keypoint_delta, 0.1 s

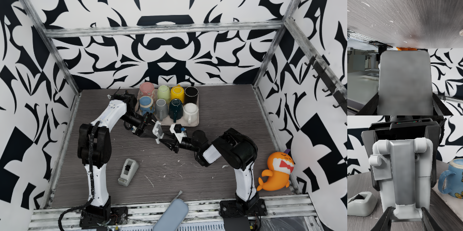R -49 862 476, -96 2 29, 29 7 95, 40. L -75 823 486, 84 48 -25, 28 2 96, 65. Camera 983, 0 82 57, 100 0 0

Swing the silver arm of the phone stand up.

R498501498504503509498503491 L500500500497500491502500509
